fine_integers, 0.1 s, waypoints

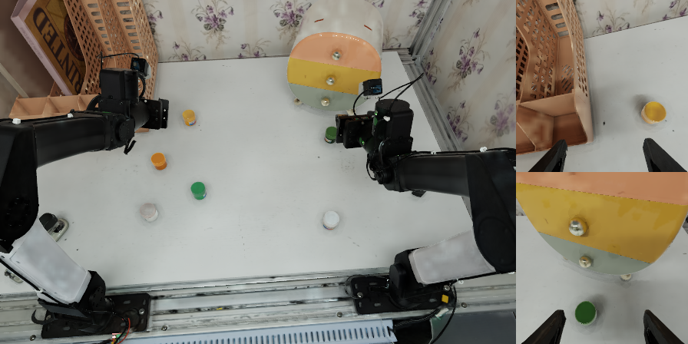R 385 -270 117, 90 6 -43, 6 -100 -1, 70. L 461 224 115, 79 -3 -61, -13 -98 -12, 69. Camera -122 -8 718, 53 -3 -85, -7 -100 -1
38497,-26964,11699,-26222,-702,-16572,6978,46070,22366,11468,-27575,2685,-13652,6944

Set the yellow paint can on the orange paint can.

38156,-24291,8007,-28465,-2211,-11819,6185,47277,16913,8304,-30501,4381,-8257,6168
